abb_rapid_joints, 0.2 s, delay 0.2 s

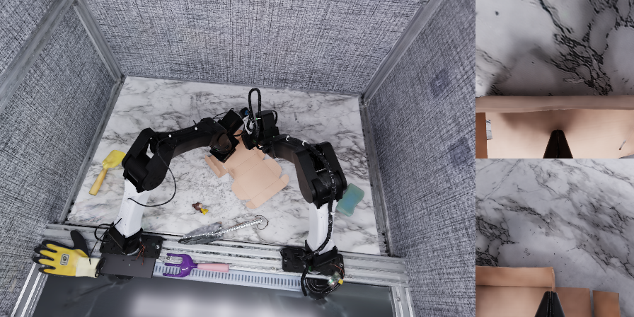R joints 25 120 71 6 -15 -12, 461 -40 46, 53 52 -67, 70 -72 0, 1. L joints -37 127 92 -40 2 -89, 379 14 15, 20 -18 -96, 76 -59 27, 0. Camera -106 -50 915, 46 3 -89, 9 -100 2
T_ROB_R: MoveAbsJ [25.1,120.3,71.1,5.6,-14.6,-12.4], vmax, fine, tool0;
T_ROB_R: g_MoveTo 1.3;
T_ROB_L: MoveAbsJ [-36.7,126.7,92.0,-40.0,1.8,-89.3], vmax, fine, tool0;
T_ROB_L: g_MoveTo 0.0;

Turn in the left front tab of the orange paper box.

T_ROB_R: MoveAbsJ [24.9,119.3,67.6,7.0,-14.9,-12.5], vmax, fine, tool0;
T_ROB_R: g_MoveTo 1.2;
T_ROB_L: MoveAbsJ [-36.8,128.9,91.1,-42.0,1.5,-89.5], vmax, fine, tool0;
